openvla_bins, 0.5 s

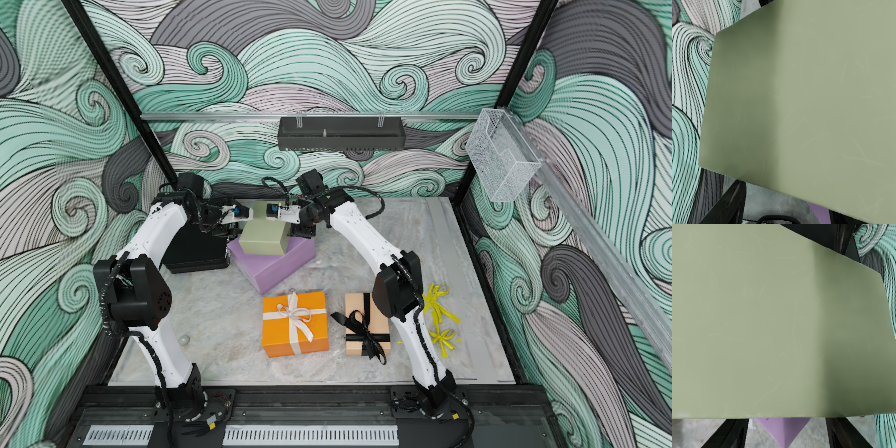R -134 4 877, -60 27 76, 1 -94 34, 56. L -282 -7 895, 65 15 75, 1 98 -21, 57. Camera 882, 0 -65 -76

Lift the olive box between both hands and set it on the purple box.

131 137 137 127 129 129 152 126 136 137 127 128 128 153
